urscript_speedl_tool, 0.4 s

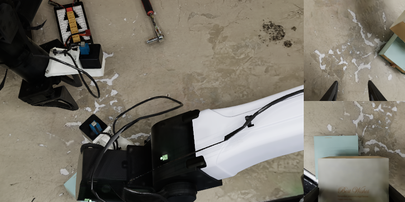R -35 640 224, -26 91 34, 69 -8 72, 90. L -141 627 374, 49 87 -4, -4 -2 -100, 49. Camera 725, 0 87 50, 100 0 0

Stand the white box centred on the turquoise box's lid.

speedl(in_tool([-0.005, -0.023, 0.013, 0.00, 0.00, -0.03]), a=5) # right
rq_move(18) # right
speedl(in_tool([0.000, 0.000, 0.000, 0.00, 0.00, 0.00]), a=5) # left
rq_move(122) # left
